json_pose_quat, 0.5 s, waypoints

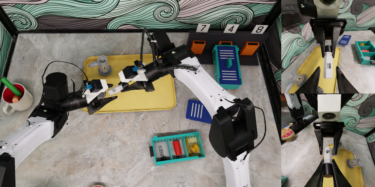R 363 55 194, -24 86 -46, 91 36 20, 20. L 353 95 177, 38 -88 -28, -92 -34 -19, 42. Camera 3 2 901, 43 -1 -90, 0 -100 0
{"right": {"position": [0.363, 0.055, 0.194], "rotation": [0.377, -0.437, -0.733, -0.359], "gripper": 0.020}, "left": {"position": [0.353, 0.095, 0.177], "rotation": [0.277, 0.624, -0.502, 0.530], "gripper": 0.042}}

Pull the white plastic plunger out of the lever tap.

{"right": {"position": [0.363, 0.055, 0.195], "gripper": 0.000}, "left": {"position": [0.353, 0.094, 0.178], "rotation": [0.277, 0.624, -0.504, 0.529], "gripper": 0.000}}
